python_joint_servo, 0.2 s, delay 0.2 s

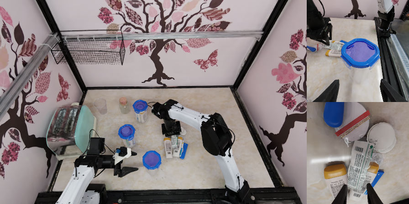R joints 42 129 107 -78 8 41, 309 -57 59, -4 -21 -98, 3 -98 21, 31. L joints -2 48 22 -41 68 64, 137 145 143, 11 -93 -35, -99 -13 2, 67. Camera -124 55 875, 64 0 -77, -2 -100 -1
right.servo_j([0.734, 2.251, 1.869, -1.361, 0.132, 0.712])
right.gripper.move(0.031)
left.servo_j([-0.033, 0.844, 0.380, -0.714, 1.186, 1.121])
left.gripper.move(0.067)

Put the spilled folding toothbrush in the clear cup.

right.servo_j([0.810, 1.979, 1.547, -1.115, -0.103, 0.760])
right.gripper.move(0.048)
left.gripper.move(0.068)
